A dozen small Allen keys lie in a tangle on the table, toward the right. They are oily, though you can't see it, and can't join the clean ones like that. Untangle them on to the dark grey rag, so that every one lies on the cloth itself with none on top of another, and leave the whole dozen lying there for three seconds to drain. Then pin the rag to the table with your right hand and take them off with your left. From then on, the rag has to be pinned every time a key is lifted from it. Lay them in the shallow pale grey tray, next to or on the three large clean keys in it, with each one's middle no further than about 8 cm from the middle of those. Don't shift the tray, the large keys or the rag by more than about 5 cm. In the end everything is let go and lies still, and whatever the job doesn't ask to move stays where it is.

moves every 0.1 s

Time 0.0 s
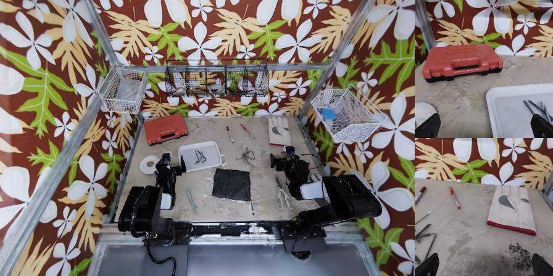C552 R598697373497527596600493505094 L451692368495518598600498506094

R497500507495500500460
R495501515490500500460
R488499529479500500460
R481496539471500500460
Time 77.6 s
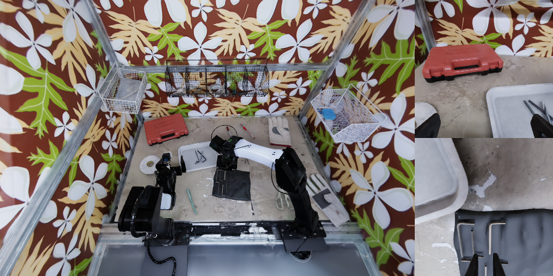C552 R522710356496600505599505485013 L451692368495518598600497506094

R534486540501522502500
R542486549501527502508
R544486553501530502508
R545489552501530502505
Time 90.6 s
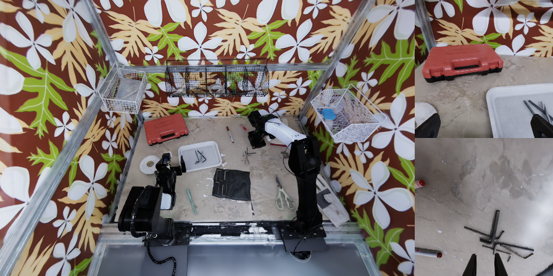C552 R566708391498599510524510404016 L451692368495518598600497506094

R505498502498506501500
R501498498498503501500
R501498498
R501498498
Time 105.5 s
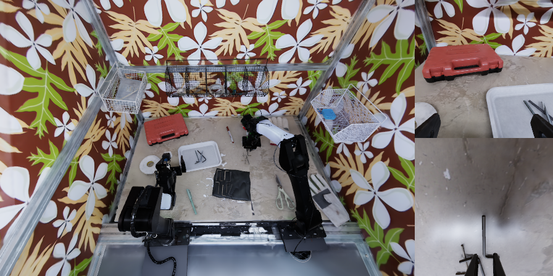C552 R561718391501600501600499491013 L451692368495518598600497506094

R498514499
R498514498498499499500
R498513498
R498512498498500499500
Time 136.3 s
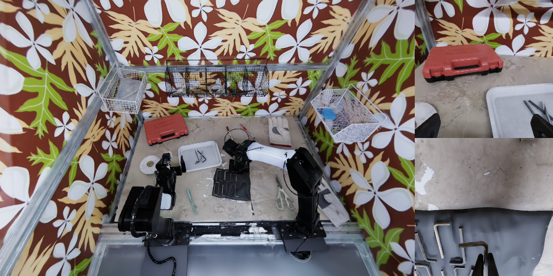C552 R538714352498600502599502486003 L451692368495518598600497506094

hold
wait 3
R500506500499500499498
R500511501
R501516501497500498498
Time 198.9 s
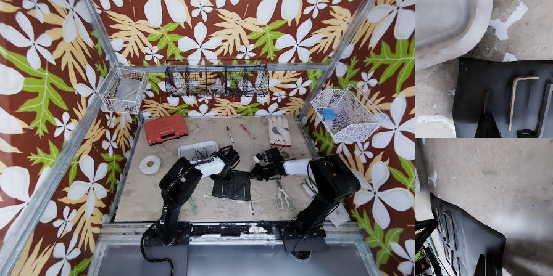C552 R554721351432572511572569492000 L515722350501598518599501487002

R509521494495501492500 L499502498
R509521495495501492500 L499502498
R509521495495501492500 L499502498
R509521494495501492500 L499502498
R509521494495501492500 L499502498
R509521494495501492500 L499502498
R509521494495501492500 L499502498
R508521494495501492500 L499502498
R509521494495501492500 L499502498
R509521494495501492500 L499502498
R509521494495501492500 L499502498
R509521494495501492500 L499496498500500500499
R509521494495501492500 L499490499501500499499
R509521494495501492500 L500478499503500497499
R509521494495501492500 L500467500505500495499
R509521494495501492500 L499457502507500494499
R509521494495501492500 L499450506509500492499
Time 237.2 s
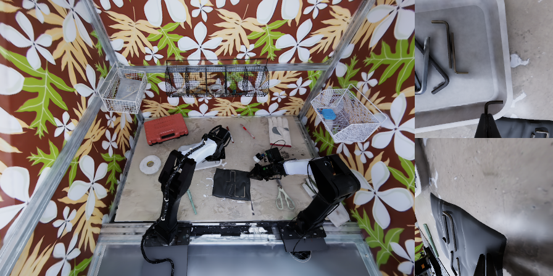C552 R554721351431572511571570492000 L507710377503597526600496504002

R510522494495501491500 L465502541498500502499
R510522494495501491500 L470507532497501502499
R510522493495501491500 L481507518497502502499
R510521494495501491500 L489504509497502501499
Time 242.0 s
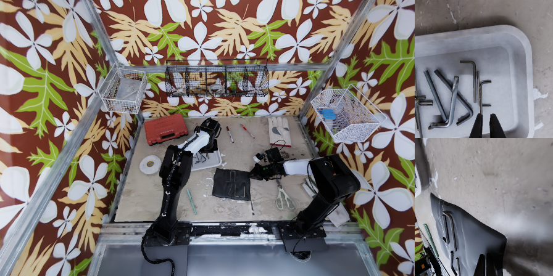C552 R554721351431572511571570492000 L501710386503597525600496504009

R510521494495501491500 L541480462503505498511
R510521494495501491500 L545487457502506498511
R510521494495501491500 L544488453502505498507
R510521494495501491500 L543485452503505497500
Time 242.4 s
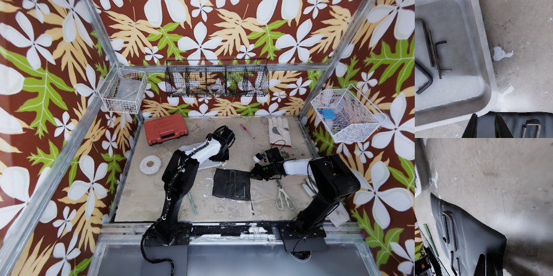C552 R554721351431572511571570492000 L514710373505597523600496495019

R510521494495501491500 L538484454504504497500
R510521493495501491500 L533486455504503497500
R510521493495501491500 L525493461502502499500
R510522493495501491500 L520500466501501500500
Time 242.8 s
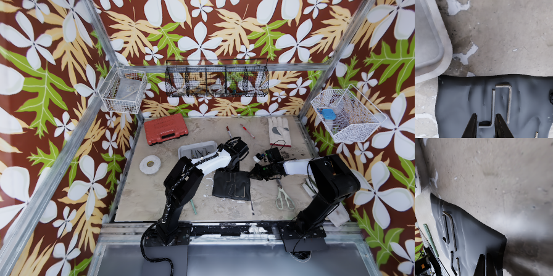C552 R554721351431572511571570492000 L526710357507597522599495487019

R510521494495501491500 L512501478
R510521494495501491500 L505502485501499501500
R510521494495501491500 L500498494
R510521494495501491500 L498496499
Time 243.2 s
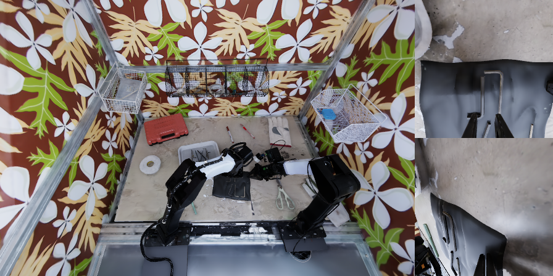C552 R554721351431572511571570492000 L530712350507597521599496486019

R510521494495501491500 L498495499
R510521494495501491500 L498495499
R510521494495501491500 L498496499
R510521494495501491500 L498496499
R510521493495501491500 L498496499
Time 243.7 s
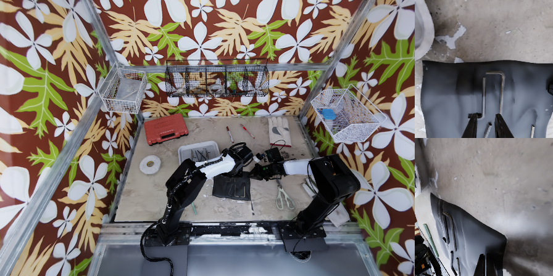C552 R554721351431572511571570492000 L529713351506597522599497487019

R510521494495501491500 L499495499
R510521494495501491500 L500494500
R510521494495501491500 L501494500
R510521493495501491500 L501495500
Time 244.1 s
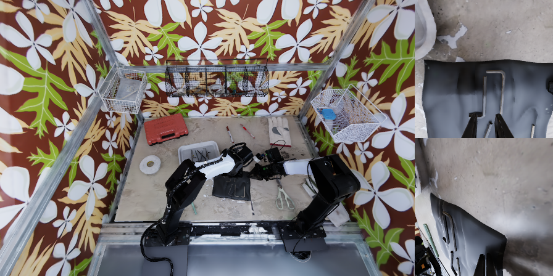C552 R554721351431572511571570492000 L529712350506597523599497487019

R510521494495501491500 L500497500
R510521494495501491500
R510521494495501491500
R510521494495501491500
R510521494495501491500 L499509498498500502500
R510521494495501491500 L499517497497500503500
R510521494495501491500 L499522496496500504500
R510521493495501491500 L499524495495500504500
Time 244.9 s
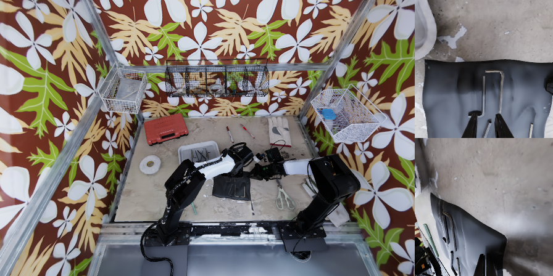C552 R554721351431572511571570492000 L529712350506597523599497487019

R510521493495501491500 L498528495495500505500
R510521494495501491500 L498528496495500505500
R510521494495501491500 L499526497496500504500
R510521494495501491500 L499525497496500504500
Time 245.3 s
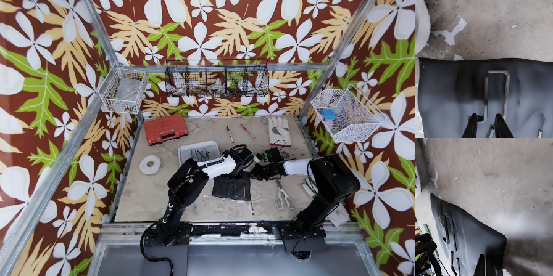C552 R554721351431572511571570492000 L529716350503598521599499487019

R510521494495501491500 L499524497496500503500
R510521494495501491500 L499525497496500504500
R510521494495501491500 L499523497496500503500
R510521494495501491500 L499521497496500503500
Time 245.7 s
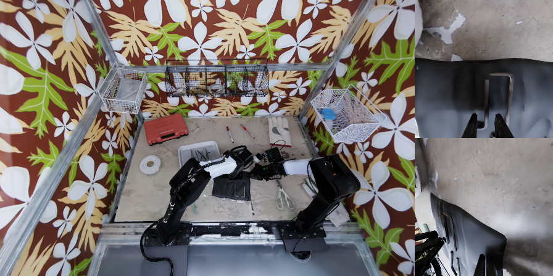C552 R554721351431572511571570492000 L529718350502598520599501487019

R510521494495501491500 L500517498497500502500
R510521493495501491500 L500516498497500502500
R510521493495501491500 L499516498497500502500
R510521494495501491500 L499516497497500502500
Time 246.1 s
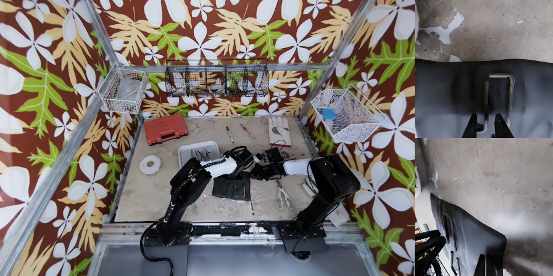C552 R554721351431572511571570492000 L529720350501598519599501487019

R510521494495501491500 L499513497497501502500
R510521494495501491500 L500507498
R510521494495501491500 L500503499
R510521494495501491500 L500503499
R510521493495501491500 L500503499
R509521493495501491500 L500502499
R510521494495501491500 L500502499
R510521494495501491500 L500502499
R510521494495501491500
R510522493495501491500
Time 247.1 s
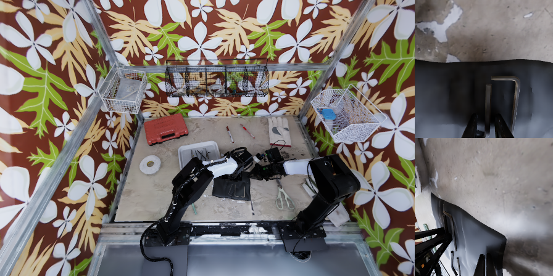C552 R554721351431572511571570492000 L528722349500598518599502487019

R510521494495501491500 L500501499500500500480
R510522494495501491500 L500501499500500500480
R510522494495501491500 L498502499499500501493
R510520494495501492500 L497502499
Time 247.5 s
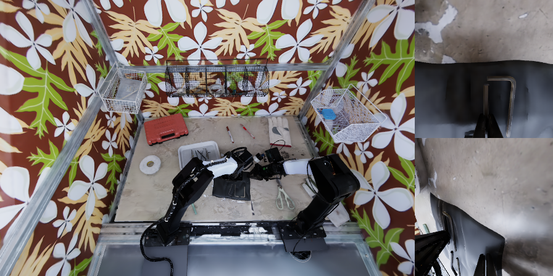C552 R554721351431572511572569492000 L529722349501598518599501487004

R510520494496501492500 L497501499
R510519495496501492500 L498501499
R509519495496501492500 L498501499
R509519494496501492500
R509519495496501492500 L498501499
R509519495496501492500 L498501499
R509519495496501492500
R509519495496501492500
R509518495496501492500
R509518495496501492500
R509518496496501492500 L499495500501500500496
R509518496496501492500 L499489500502500499496
R509518496496501492500 L499477500503500497496
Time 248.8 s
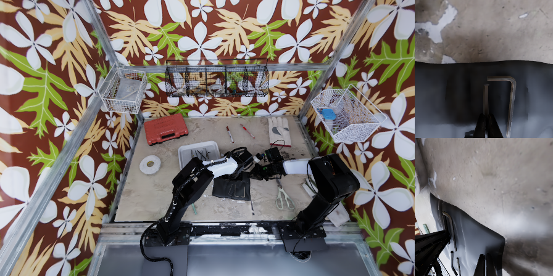C552 R554721351432572510572569492000 L529722349501598518599501487004

R509518495496501492500 L500465501505500495496
R509518495497501492500 L497456507507499494496
R509518495497501492500 L495447513509498492496
R509518495497501492500 L491450527510496491496
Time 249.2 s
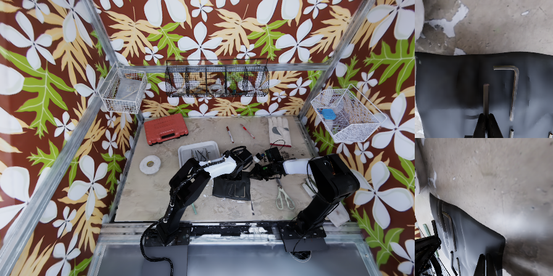C552 R554721351432572510572569491000 L527717349501598518599501487004

R509518495496501492500 L485457538510495492496
R509518495496501492500 L477466548509494494496
R509518495496501492500 L474470552509494494496
R509518496497501492500 L473471554509494494496
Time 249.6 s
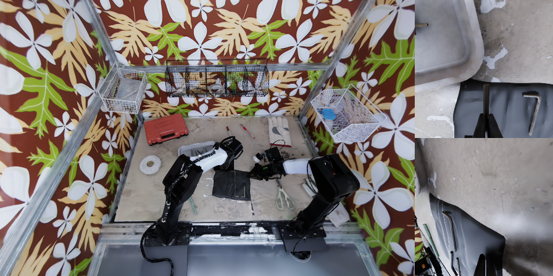C552 R554721351432572510572569491000 L517713360501598520600500495004

R509518496497501492500 L471475553508495495496
R508518496497501492500 L471482549507495496496
R509518496497501492500 L470489545505496497496
R509518496496501492500 L474496536504497498496
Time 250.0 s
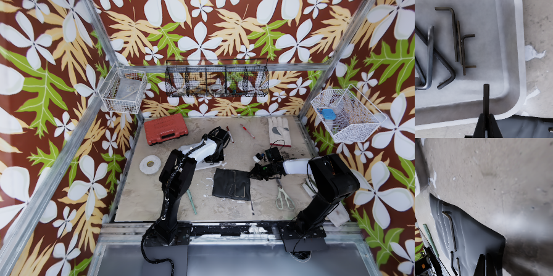C552 R554721351432572510572569491000 L504713373499598520600501504004

R508518496496501492500 L479499532503498498496
R508517496497501492500 L490497525504499497496
R508517496497501492500 L499494521505500497496
R508517496497501492500 L505487517506501496496
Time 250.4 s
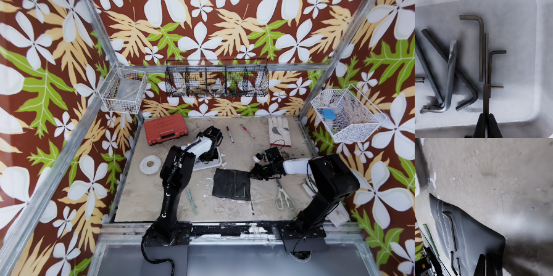C552 R554721351432572510572569491000 L498719377496599515600503506004

R508517496497501492500 L508482517508501496496
R508517496497501492500 L508480516508501496496
R508517496497501492500 L508480516508500496496
R508517496497501492500 L508480516508500496496
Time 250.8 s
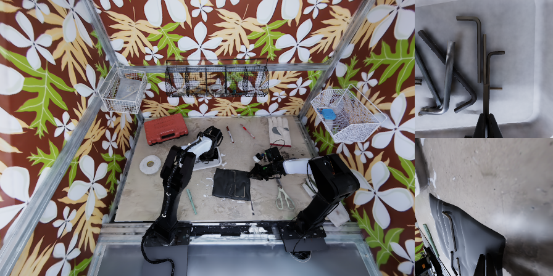C552 R554721351432572510572569491000 L498719377497599516600503505004

R508517496497501492500 L507481516508500496496
R508517496497501492500 L506483513507500496496
R508517496497501492500 L504486509506500497496
R508517496497501492500 L503488506504500498496
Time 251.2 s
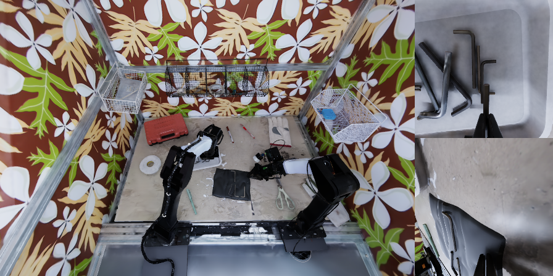C552 R554721351432572510572569491000 L500717379499598519600500505004

R508516496497501492500 L502489505504500498496
R508516496497501492500 L501490504503500498496
R508516496497501492500 L501492502
R508516497497501492500 L500496500
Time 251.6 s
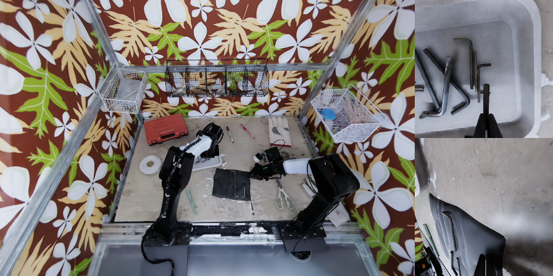C552 R554721351432572510572569491000 L500714381501597522600498505004

R508516497497501492500
R508516497497501492500 L499503499
R508517496497501492500 L499503499
R508516497497501492500 L499503499
R508517496497501492500 L499502499
R508517496497501492500 L499502499
R508517496497501492500 L499502499
R508517496497501492500 L499502499
R508517496497501492500 L500502499
R508517496497501492500 L500502499
R508517496497501492500 L500502499
R508517496497501492500 L500502499
R508517496497501492500 L500508498498500501496
R508517496497501492500 L501513497497500502496
R508517496497501492500 L500520497496500502496
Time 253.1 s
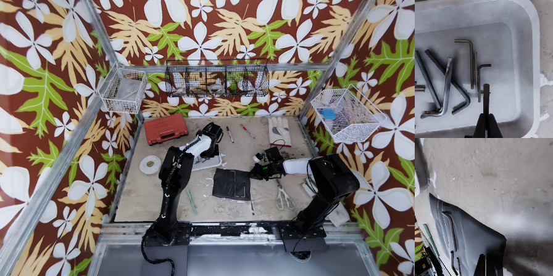C552 R554721351432573509572569491000 L500714381501598522600498505004

R508517496497501492500 L500526497495500503496
R508517496497501492500 L500527497495499503496
R508517496497501492500 L501524498496500502496
R508517496497501492500 L501516499498500501514
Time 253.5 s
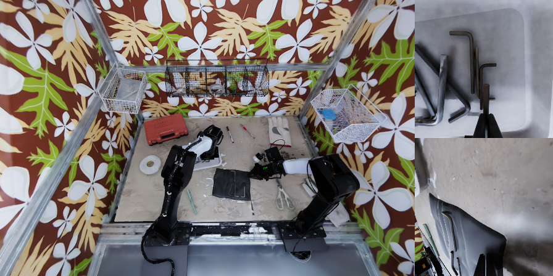C552 R554721351432573509572569491000 L500719380499598518600500505005

R508517496497501492500 L501510500499499501508
R508517496497501492500 L502509500499500501505
R508517496497501492500 L501509499
R508517496497501492500 L501509499
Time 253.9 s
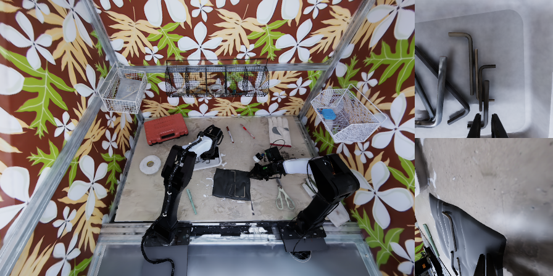C552 R554721351432573510572569491000 L500719380499598518600500505012

R508516496497501492500 L501509499
R508516496497501492500 L500509499
R508517496497501492500 L500500500500499500500
R507516497498501492500 L500490501502499499500
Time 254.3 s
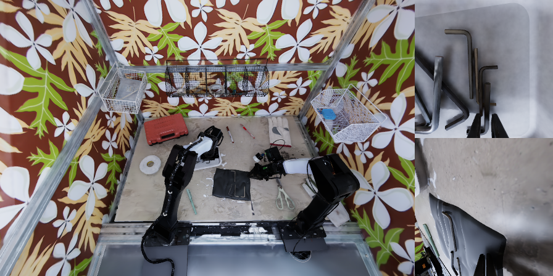C552 R554721351432573510572569491000 L500722380498599517600501505012

R507516497498501492500 L500477502504499498500
R508517496497501492500 L501465502507499497500
R508516496497501492500 L502454502509500496500
R507516496497501493500 L504446501511500496500
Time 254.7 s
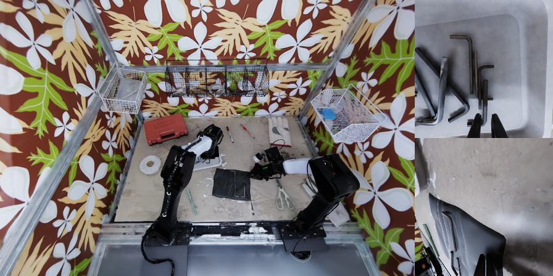C552 R554721351432573510572569491000 L500716381500598521600499505012

R507516497497501493500 L510455491509502496500
R507516497497501492500 L517468480506505497500
R507516497497501492500 L528483464503509498500
R508516497497501492500 L534489456502511499500
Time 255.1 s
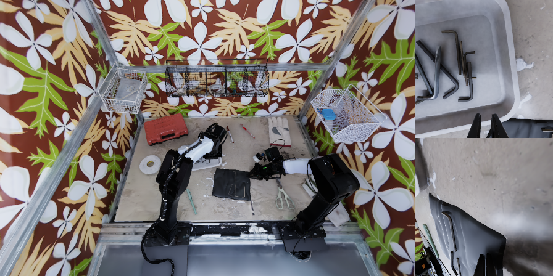C552 R554721351432573509572569491000 L505709377504597526600496500012

R508516497497501493500 L538490449503513498508
R508516496497501493500 L539487447504514497508
R507516497498501493500 L535485444505514496505
R507516496498501493500 L532485444505514496500
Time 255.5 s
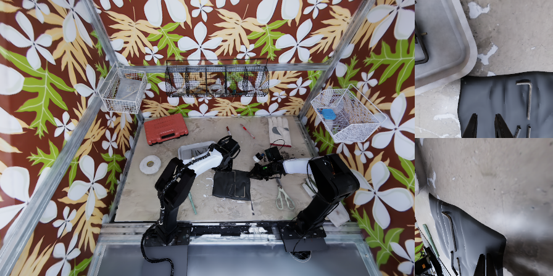C552 R554721351432573509572569491000 L518709358509597523598496482019

R508516496498501493500 L526489446504513497500
R508517496498501493500 L522493449504513498500
R508517496497501493500 L515500457502511499500
R508517496498501493500 L509505462501509501500
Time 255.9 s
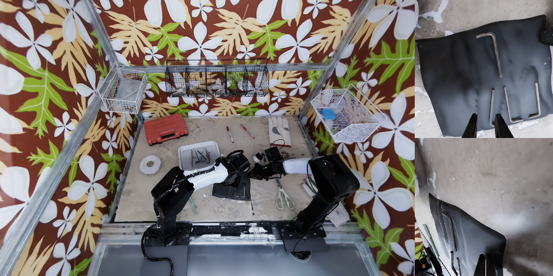C552 R554721351432573509572569491000 L526710338513597521593496464019

R508517496498501493500 L504505476501505501500
R508517496498501493500 L501504485501503500500
R508517496498501493500 L500499494
R508517496498501493500 L499497498
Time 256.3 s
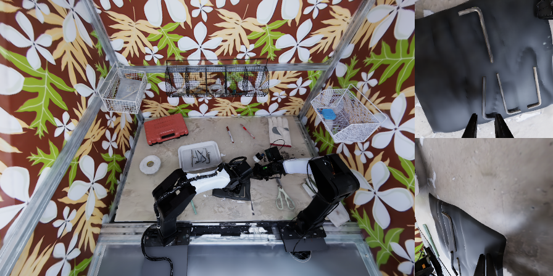C552 R554721351432573509572569491000 L527713333512597520592497460019

R508517496497501493500 L499495499
R508517496497501493500 L499495498
R508517496498501493500 L498495498
R508517496498501493500 L498495498
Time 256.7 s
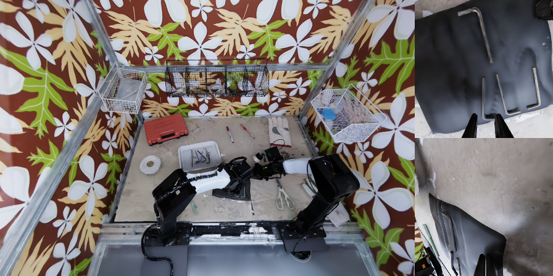C552 R554721351432573509572569491000 L527713333512597520592497460019

R508517496497501493500 L498495499
R508517496497501493500 L499494500
R508517496498501493500 L500495500
R508517496498501493500
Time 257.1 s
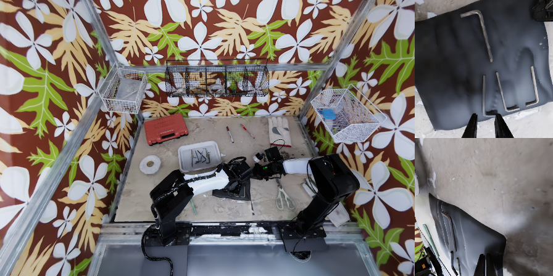C552 R554721351432573509572569491000 L527711333513597522592496460019

R508517496498501493500
R508517496497501493500
R508517496498501493500
R508517496498501493500 L499510499498500503500
R508517496497501493500 L498518498497500505500
R508517496498501493500 L498523497496500506500
R508517496498501493500 L498525497496500506500
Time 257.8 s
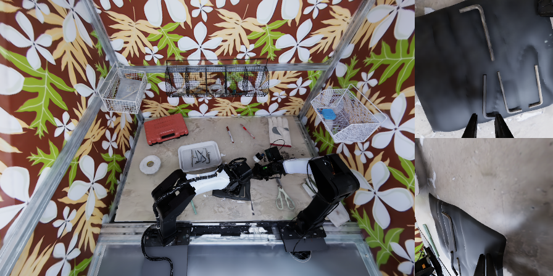C552 R554721351432573509572569491000 L527714332511597520592498460019

R508517496497501493500 L498523497496500505500
R508517496497501493500 L499519499497500504500
R508517496498501493500 L499519499497500504500
R508517496498501493500 L499519498497500504500
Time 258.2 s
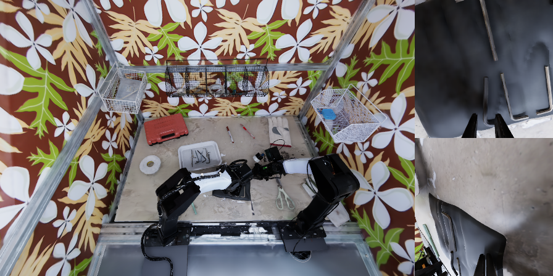C552 R554721351432573509572569491000 L527717332509598519592499460019

R508517496497501493500 L498519498497500504500
R508517496498501493500 L499518498497500504500
R508517496498501493500 L498517498497500504500
R508517496497501493500 L498515498497500503500
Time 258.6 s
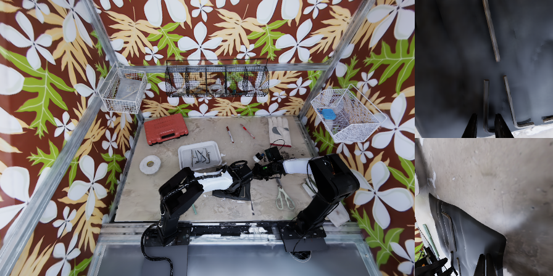C552 R554721351432573509572569491000 L527720332507598518592501460019

R508518496497501493500 L499512499498500503500
R508518496497501493500 L499510499
R508517496498501493500 L498510499498500502500
R508517496498501493500 L498510499498500502500
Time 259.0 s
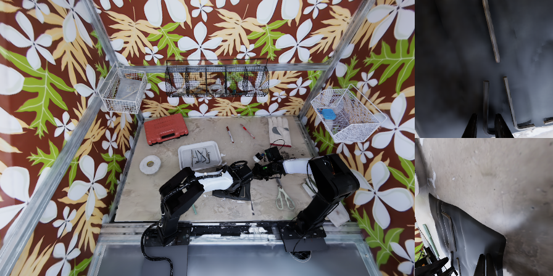C552 R554721351432573509572569491000 L527720332507598518592501460019

R508517496498501493500 L498510498498500502500
R508518496497501493500 L498509498498500502500
R508517496498501493500 L498506499
R508517496498501493500 L498504499
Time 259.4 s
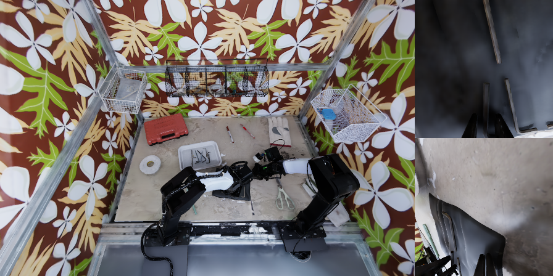C552 R554721351432573509572569491000 L527722332506598517592501460019

R508517496498501493500 L498504499
R508517496498501493500 L499504498
R508517496497501493500 L499503498499500501481
R508517496498501493500 L499503498499500501481
R508517496497501493500 L497504498498500502493
